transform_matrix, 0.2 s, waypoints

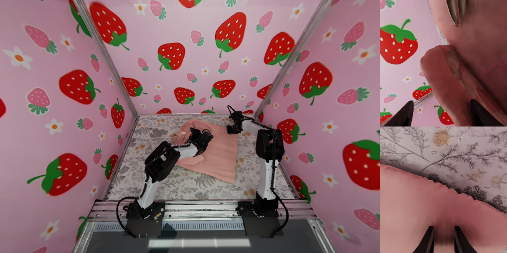R 527 -273 23, 39 3 -92, 7 -100 0, 25. L 450 60 115, 87 37 -32, -44 28 -86, 73. Camera -52 63 799, 64 0 -77, -1 -100 0
right matrix: 0.918 0.072 0.389 0.527 0.064 -0.997 0.032 -0.273 0.391 -0.005 -0.921 0.023; gripper: 0.025
left matrix: 0.223 -0.436 0.872 0.450 -0.887 0.281 0.367 0.060 -0.405 -0.855 -0.324 0.115; gripper: 0.073

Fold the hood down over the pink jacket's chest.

right matrix: 0.934 0.078 0.349 0.518 0.071 -0.997 0.035 -0.274 0.350 -0.008 -0.937 0.006; gripper: 0.028
left matrix: 0.204 -0.490 0.847 0.440 -0.958 0.076 0.275 0.037 -0.199 -0.868 -0.455 0.138; gripper: 0.074
